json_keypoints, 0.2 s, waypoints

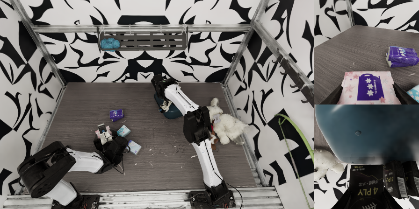R 513 -198 122, 43 -57 -70, 80 60 1, 37. L 310 213 81, 86 44 -26, 45 -89 -4, 64. Camera -117 -31 879, 61 -4 -79, -4 -100 2
{"right": {"points": [461.3, -129.2, 205.4, 489.8, -214.9, 121.4, 535.8, -180.9, 121.8]}, "left": {"points": [206.9, 160.1, 112.5, 328.7, 175.7, 79.4, 290.8, 251.0, 82.8]}}

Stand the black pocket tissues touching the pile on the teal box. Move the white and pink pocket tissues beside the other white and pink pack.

{"right": {"points": [462.1, -129.8, 197.8, 494.5, -212.4, 113.0, 535.3, -181.1, 113.7]}, "left": {"points": [212.3, 159.1, 112.2, 332.8, 177.3, 79.2, 297.2, 247.2, 80.7]}}
